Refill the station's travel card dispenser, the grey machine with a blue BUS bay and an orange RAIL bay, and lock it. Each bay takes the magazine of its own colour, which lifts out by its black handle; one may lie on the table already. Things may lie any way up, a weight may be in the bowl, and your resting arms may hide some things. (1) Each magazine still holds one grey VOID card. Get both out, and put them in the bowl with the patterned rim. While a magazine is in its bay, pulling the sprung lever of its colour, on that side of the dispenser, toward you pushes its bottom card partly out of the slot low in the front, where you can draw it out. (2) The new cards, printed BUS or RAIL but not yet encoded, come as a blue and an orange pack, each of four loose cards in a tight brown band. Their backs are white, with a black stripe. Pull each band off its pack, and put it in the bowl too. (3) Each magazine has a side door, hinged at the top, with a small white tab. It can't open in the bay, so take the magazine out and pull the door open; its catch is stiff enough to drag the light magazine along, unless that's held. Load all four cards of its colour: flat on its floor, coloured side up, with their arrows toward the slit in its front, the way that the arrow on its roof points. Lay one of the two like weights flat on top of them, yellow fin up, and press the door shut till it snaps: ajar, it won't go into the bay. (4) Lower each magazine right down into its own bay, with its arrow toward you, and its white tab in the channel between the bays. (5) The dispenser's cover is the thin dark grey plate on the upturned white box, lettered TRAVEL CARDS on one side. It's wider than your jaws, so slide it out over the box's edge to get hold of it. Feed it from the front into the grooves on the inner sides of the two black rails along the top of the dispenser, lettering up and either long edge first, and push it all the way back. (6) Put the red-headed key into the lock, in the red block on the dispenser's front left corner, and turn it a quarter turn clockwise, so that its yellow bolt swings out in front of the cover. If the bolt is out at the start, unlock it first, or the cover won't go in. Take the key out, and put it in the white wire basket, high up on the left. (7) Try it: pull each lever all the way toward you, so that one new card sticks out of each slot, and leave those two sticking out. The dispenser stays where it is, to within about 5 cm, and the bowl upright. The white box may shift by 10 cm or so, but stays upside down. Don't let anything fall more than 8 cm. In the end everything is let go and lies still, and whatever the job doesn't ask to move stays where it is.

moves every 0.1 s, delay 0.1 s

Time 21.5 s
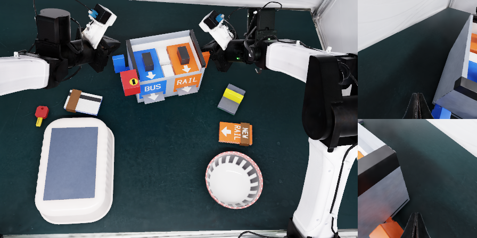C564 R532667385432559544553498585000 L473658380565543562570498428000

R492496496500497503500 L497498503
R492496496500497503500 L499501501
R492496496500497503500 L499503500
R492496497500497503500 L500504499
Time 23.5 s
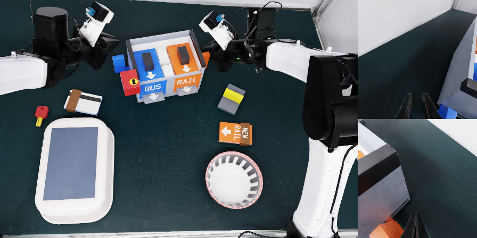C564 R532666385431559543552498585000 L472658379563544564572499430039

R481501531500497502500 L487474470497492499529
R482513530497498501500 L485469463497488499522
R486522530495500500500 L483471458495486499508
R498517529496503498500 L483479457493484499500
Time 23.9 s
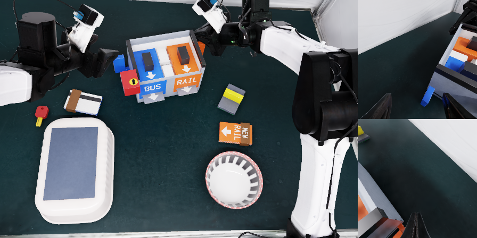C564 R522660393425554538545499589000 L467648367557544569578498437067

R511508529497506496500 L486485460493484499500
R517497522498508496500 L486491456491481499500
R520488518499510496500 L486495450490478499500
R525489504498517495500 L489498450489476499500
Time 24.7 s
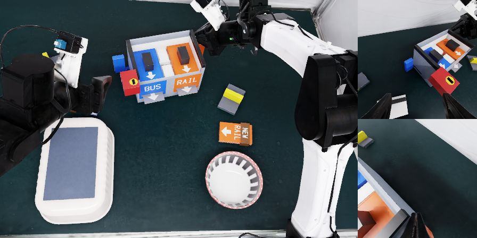C564 R526654384433562542558509581000 L471638335534550580594488467067

R535491482508538494500 L508539471488461504500
R537500485509538494500 L508540490490462505500
R538501490510536496500 L513535501493465506500
R539499493513535497500 L517528509497470505500
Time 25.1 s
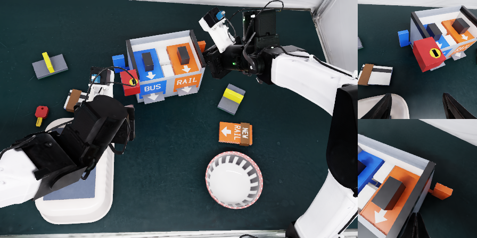C564 R531656366448566553576508565000 L481650327510562578599490496067

R540497491515535498500 L519526511499475505500
R536492495516531498500 L519526514500479506500
R532486502517528499500 L520527517500482507500
R527480517516523499500 L523527520500485508500
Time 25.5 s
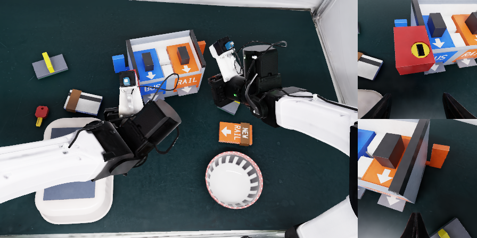C564 R537661354460566564587506549000 L491657332494563577599492514067

R524480524514518499500 L525526522500487508500
R521481527513515498500 L520523520500490508500
R520484525511513498500 L514521517501492509500
R519485523511512498500 L502516508500494509500
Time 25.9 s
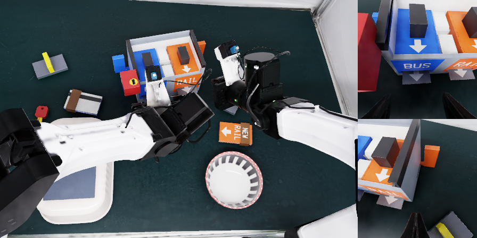C564 R538659354463563568590505544000 L502663340487563576597493523067

R519486522510512498500 L496512503500496508500
R517488520509511497500 L491509498500497508500
R514491516507509497500 L492508498500497507500
R512494512505507498500 L492508498500497507500
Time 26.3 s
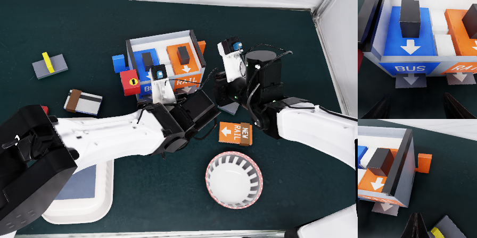C564 R540656357467559574592502539000 L503664341485563576597494525067

R509498509503505498500 L493508498500498507500
R505500505 L494508499500498506500
R501502502 L496506499500499505500
R499502501 L498503500
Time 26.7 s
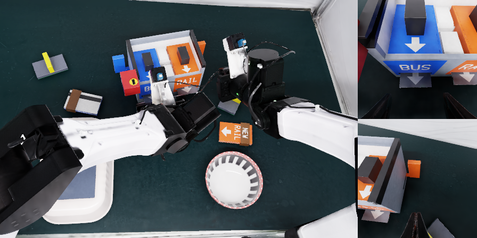C564 R542656359472557578594499534000 L501666340480562576596499527067

R498501500
R498500500
R498499500
R498499500
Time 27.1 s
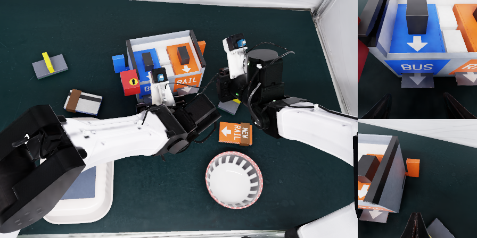C564 R542656360472557577594499534000 L501666341479562576596500527067

R498500499
R499501499
R499501499
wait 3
R500502499
R500502499
hold
L499505506
L497508511
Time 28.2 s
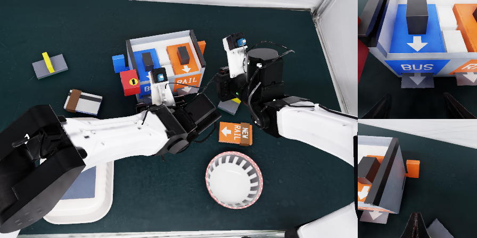C564 R542656360472557577594499534000 L501666341479562576596500527067

L497509511
L497510511
L496509512
L496510511
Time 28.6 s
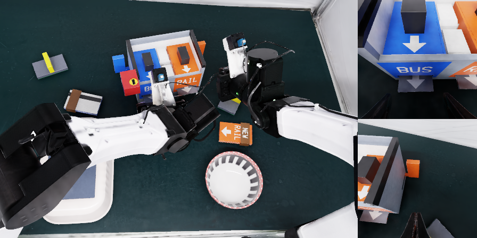C564 R542656360472557577594499534000 L501668343479561576596500527067

L497509509
L498509508
L498509508
L497509509
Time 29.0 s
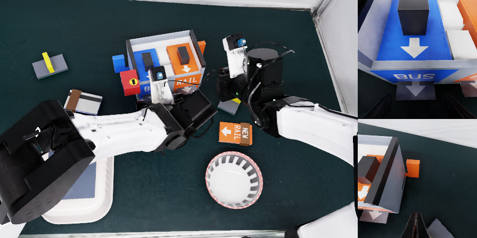C564 R542656360472557577594499534000 L500670345479561577596500527067

L497508509
L498506507
L499504505
L500503503
